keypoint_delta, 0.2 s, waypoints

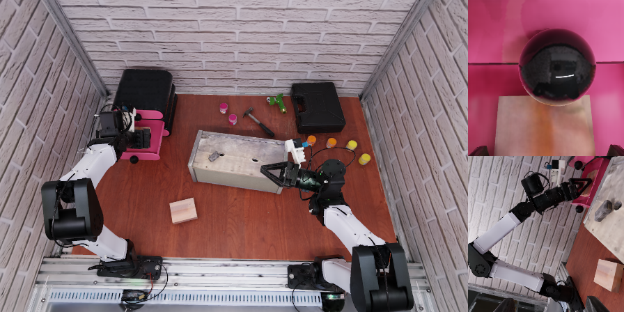R 99 728 351, -97 1 26, 9 95 31, 49. L -349 850 550, 3 75 66, 100 0 -5, 82. Camera 961, 1 88 48, 100 -1 0

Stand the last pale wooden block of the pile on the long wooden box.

R499501496492512473508486532 L501453491499501498508501501
